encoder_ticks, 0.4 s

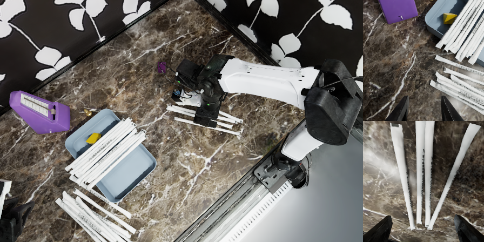R joints 17 98 66 -61 1 -17, 270 -222 61, -7 -2 -100, 56 -83 -2, 90. L joints 20 102 83 -58 32 67, 384 345 141, 34 -45 -82, -78 -62 1, 43. Camera 138 13 781, 22 -20 -96, -65 -76 0
2242,3160,2796,1350,2056,1853,90,2280,3214,2993,1389,2407,2808,43

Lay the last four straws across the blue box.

2239,3184,2741,1465,2055,1846,89,2280,3214,2993,1389,2407,2808,43
